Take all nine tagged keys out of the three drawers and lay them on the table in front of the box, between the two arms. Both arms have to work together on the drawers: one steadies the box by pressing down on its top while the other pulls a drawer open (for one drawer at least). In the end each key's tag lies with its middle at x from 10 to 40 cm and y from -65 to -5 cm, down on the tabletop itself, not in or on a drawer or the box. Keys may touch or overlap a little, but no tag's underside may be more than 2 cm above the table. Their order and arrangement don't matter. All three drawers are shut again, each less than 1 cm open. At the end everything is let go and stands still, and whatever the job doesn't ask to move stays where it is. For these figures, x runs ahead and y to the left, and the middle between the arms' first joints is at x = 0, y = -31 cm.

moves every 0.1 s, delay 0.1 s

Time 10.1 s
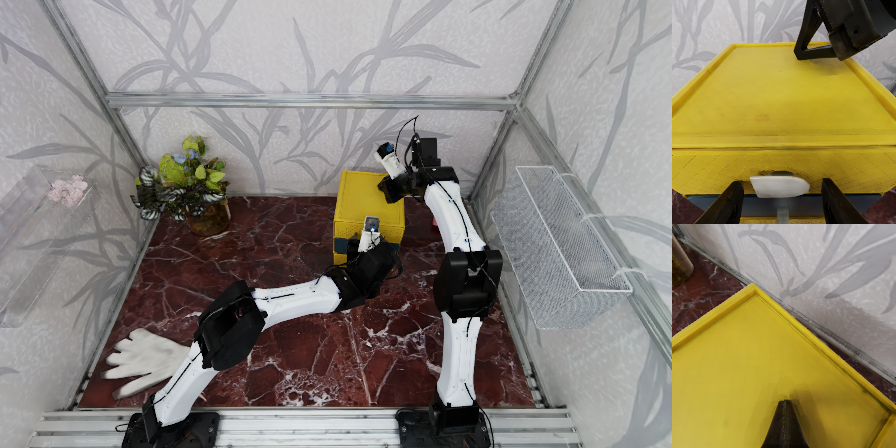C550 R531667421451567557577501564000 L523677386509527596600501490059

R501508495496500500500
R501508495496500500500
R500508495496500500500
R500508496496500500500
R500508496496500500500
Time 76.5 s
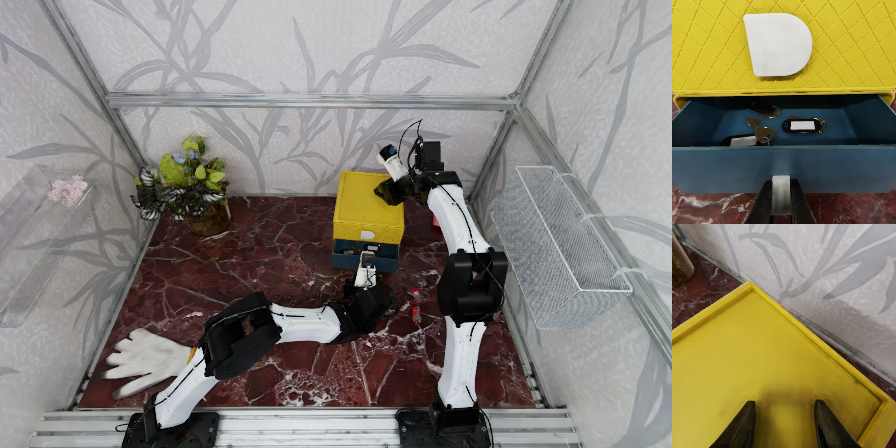C550 R533667420451564559577500564045 L521695370507527596600501492012

R502513496496500499500 L495494460
R501513497496500499500 L494494454
R501513497496500499500 L495494462
R501513497496500499500 L496494468
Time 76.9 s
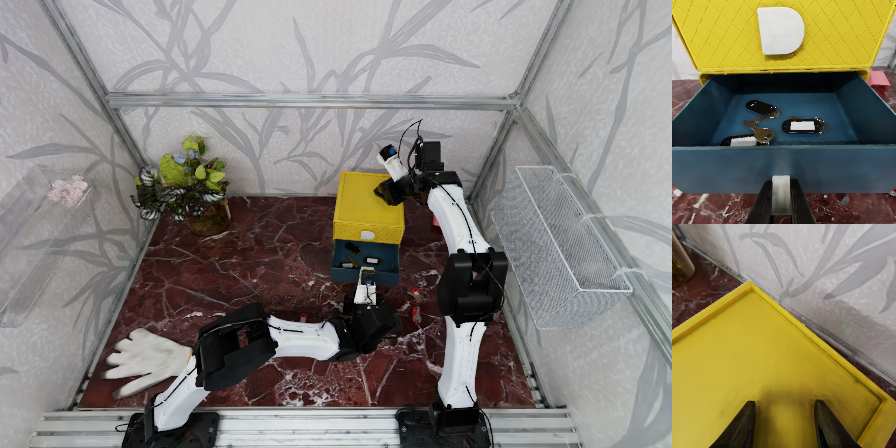C550 R533667420451564558576500565045 L520695359507526596600501493012

R501513497496500499500 L496494472
R501512497496501499500 L496494473
R502512497496501499500 L496494475
R502513497496501499500 L496494478
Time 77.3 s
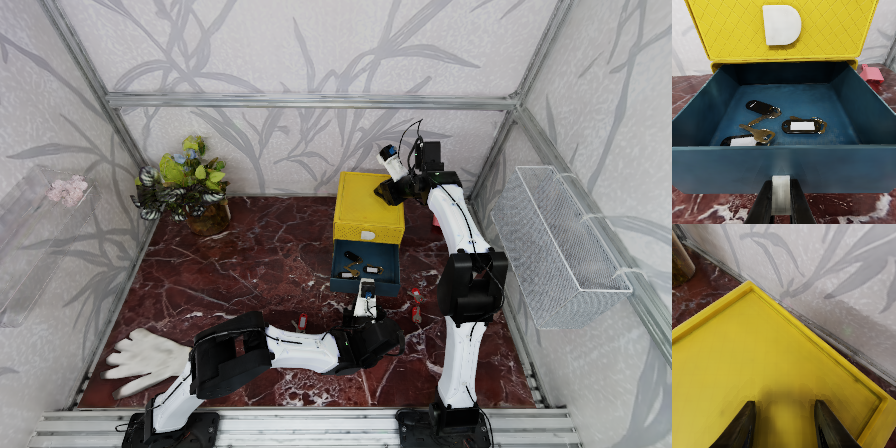C550 R532667420451564558576500565045 L520695353506526596600501493012

R502513497496501499500 L496494481
R502512497496501499500 L496494483
R502513497496501499500 L497493484
R502513497496501499500 L497493484
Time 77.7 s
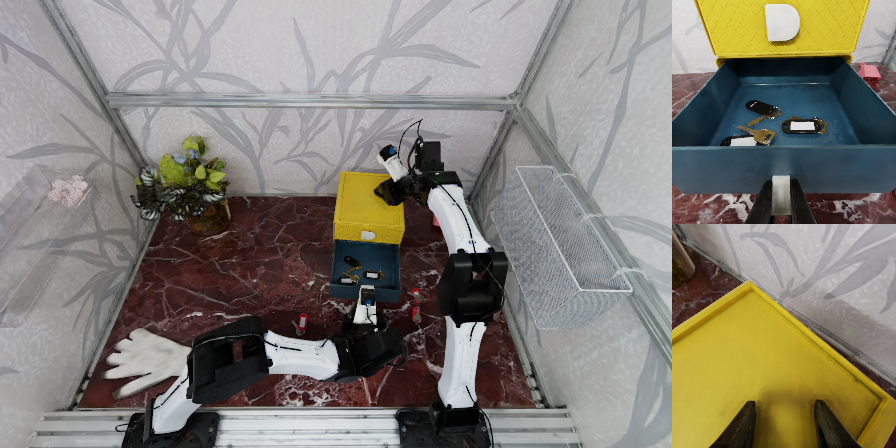C550 R532667420451564558576500565045 L520695349506526596600501493012

R502513497496501499500 L496493484
R502512498496501499500 L497493487
R503512498496501499500 L497493490
R502513498496501499500 L497493492
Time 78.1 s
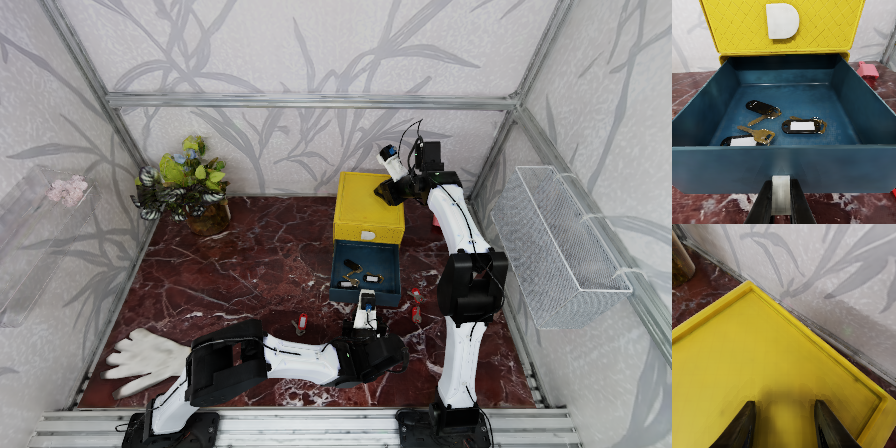C550 R532667420451564558576500565045 L519695347506526596600501493012

R502512497496501499500 L497493493
R502513497496501499500 L497493493
R502513497496501499500 L497493493
R502513498496501499500 L498493495
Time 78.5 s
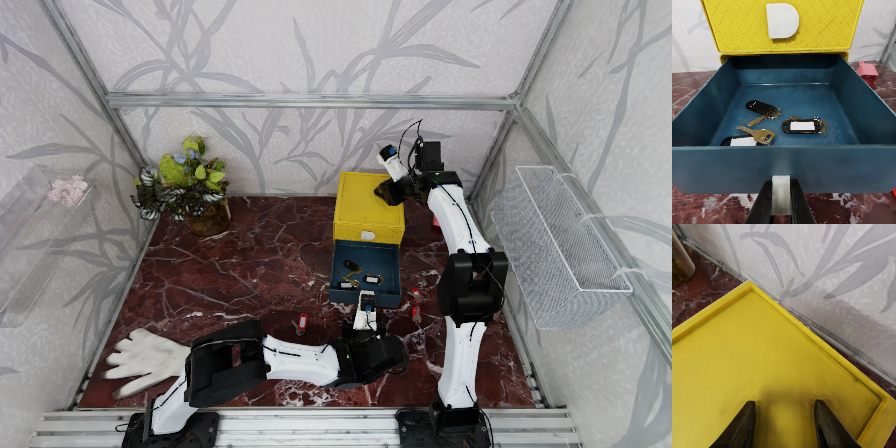C550 R533667420451565558576500565045 L519695345507526596600501493012

R502512498496501499500 L499494498
R502512498496501499500 L500494500
R502512498496501499500 L500494501
R502512498496501499500 L501494501
